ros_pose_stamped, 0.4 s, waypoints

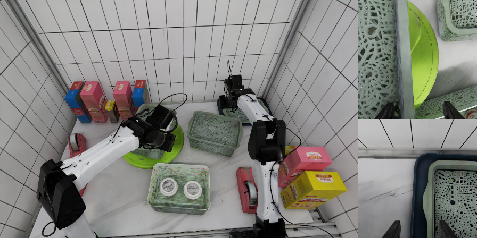R 613 -292 112, 62 1 -79, 2 -100 0, 44. L 341 32 177, 42 -20 -89, -41 -91 1, 55. Camera -94 -15 818, 66 -2 -75, -6 -100 -2
right_pose: {position: {x: 0.6126, y: -0.2921, z: 0.1122}, orientation: {x: -0.945, y: -0.008, z: -0.327, w: 0.003}}
right_gripper: {position: 0.0437}
left_pose: {position: {x: 0.3410, y: 0.0317, z: 0.1769}, orientation: {x: 0.950, y: -0.201, z: 0.232, w: 0.055}}
left_gripper: {position: 0.0552}

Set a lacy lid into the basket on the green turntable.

right_pose: {position: {x: 0.6197, y: -0.3066, z: 0.0807}, orientation: {x: -0.950, y: 0.014, z: -0.312, w: -0.003}}
right_gripper: {position: 0.0439}
left_pose: {position: {x: 0.3432, y: 0.0378, z: 0.1797}, orientation: {x: 0.951, y: -0.191, z: 0.240, w: 0.046}}
left_gripper: {position: 0.0547}
